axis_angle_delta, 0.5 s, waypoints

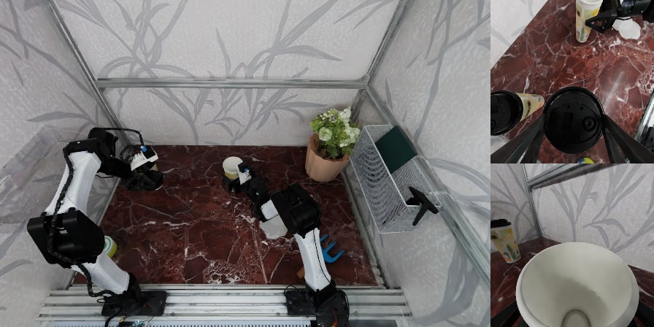R 480 -15 123, 81 59 -3, 59 -81 -1, 94. L 361 288 239, 27 -49 -83, -87 -50 1, 73. Camera -121 -62 894, 64 0 -77, 0 -100 0

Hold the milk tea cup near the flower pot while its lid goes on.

right position: 0.0 0.0 0.0; rotation: -0.94 -0.32 0.08 0.2; gripper: 8.7
left position: 0.0 0.0 0.0; rotation: -0.19 0.98 0.02 0.1; gripper: 7.1
